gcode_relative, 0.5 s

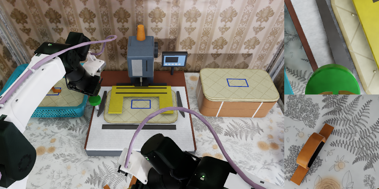R 194 33 144, 20 63 -75, 95 -32 -2, 51. L 490 190 168, 34 -13 -93, -35 -94 1, 0. Camera 8 -4 704, 66 3 -75, 2 -100 -2

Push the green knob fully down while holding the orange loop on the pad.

T1 G91 G1 X97.1 Y-0.7 Z5.5 A0.0 B0.0 C-27.3 S41.2
